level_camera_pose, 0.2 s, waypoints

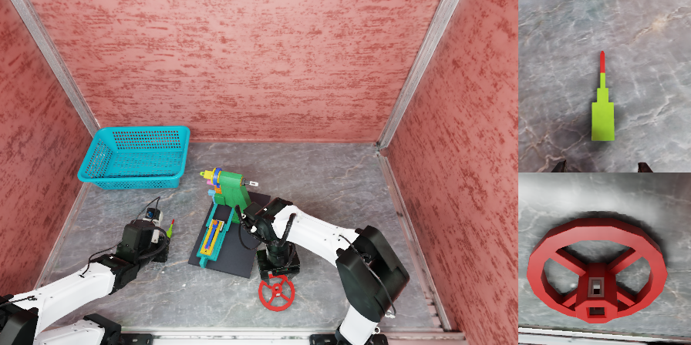R 58 802 281, 6 96 -27, 98 -1 18, 49. L -293 832 407, 7 72 69, 99 1 -12, 40. Camera 882, 1 78 63, 100 -1 0
R515700320506596473598499518049 L427708352507572569599501488040

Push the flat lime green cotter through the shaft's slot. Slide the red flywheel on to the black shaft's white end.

R514707319505596473598500518050 L428712357508572569599501488040
